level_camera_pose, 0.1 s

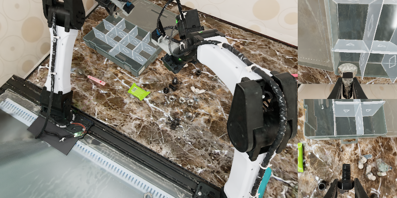R 73 596 456, -31 86 40, 64 -12 76, 24. L -159 597 728, -3 100 9, -58 6 -81, 15. Camera 696, 0 89 45, 100 0 0
R518649364469586540564488576024 L460649432497600509442506419015

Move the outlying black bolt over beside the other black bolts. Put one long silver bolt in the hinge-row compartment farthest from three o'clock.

R518659364469587539565488576010 L460659432498599510442507419009
